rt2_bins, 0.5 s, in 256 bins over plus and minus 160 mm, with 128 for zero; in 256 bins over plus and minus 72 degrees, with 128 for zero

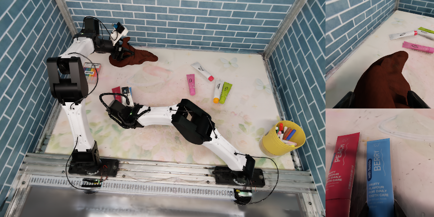R 309 199 16, 77 18 -62, 24 -97 1, 27. L 522 210 190, 41 -80 -43, -89 -47 2, 65. Camera -180 18 830, 51 2 -86, 6 -100 2

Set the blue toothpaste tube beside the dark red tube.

0 128 128 128 128 128 128 96 128 128 128 128 128 128 169
